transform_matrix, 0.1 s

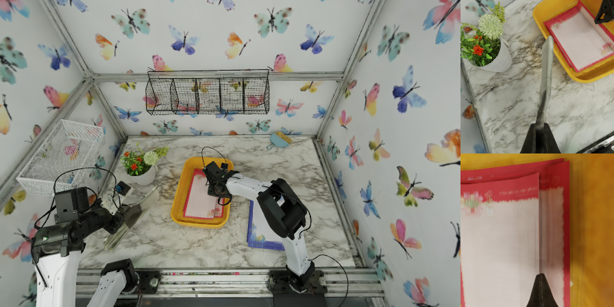R 352 -6 53, 38 18 -91, -9 -97 -23, 1. L 177 288 253, 64 -19 -75, -51 -83 -22, 9. Camera -120 -65 901, 63 0 -77, -1 -100 -1
right matrix: 0.921 -0.094 0.378 0.352 -0.172 -0.969 0.178 -0.006 0.350 -0.229 -0.908 0.053; gripper: 0.001
left matrix: 0.581 -0.508 0.636 0.177 -0.517 -0.834 -0.194 0.288 0.629 -0.217 -0.747 0.253; gripper: 0.009

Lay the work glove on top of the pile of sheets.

right matrix: 0.921 -0.094 0.378 0.353 -0.174 -0.967 0.184 -0.004 0.348 -0.236 -0.907 0.054; gripper: 0.000
left matrix: 0.580 -0.508 0.636 0.177 -0.518 -0.833 -0.194 0.288 0.629 -0.217 -0.747 0.253; gripper: 0.000
